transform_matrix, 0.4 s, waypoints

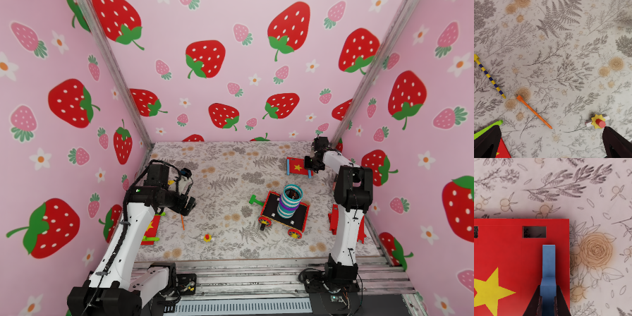R 538 -365 40, 45 -10 -89, -19 -98 1, 12. L 253 257 191, 44 -26 -86, -49 -87 0, 95. Camera -132 66 863, 67 -2 -74, -2 -100 1
right matrix: 0.871 -0.192 0.452 0.538 -0.166 -0.981 -0.097 -0.365 0.463 0.009 -0.887 0.040; gripper: 0.012
left matrix: 0.749 -0.493 0.443 0.253 -0.422 -0.870 -0.255 0.257 0.511 0.004 -0.860 0.191; gripper: 0.095

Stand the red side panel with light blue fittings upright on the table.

right matrix: 0.859 -0.193 0.474 0.538 -0.162 -0.981 -0.105 -0.366 0.485 0.013 -0.874 0.055; gripper: 0.000
left matrix: 0.748 -0.495 0.443 0.253 -0.423 -0.869 -0.256 0.257 0.512 0.004 -0.859 0.191; gripper: 0.096
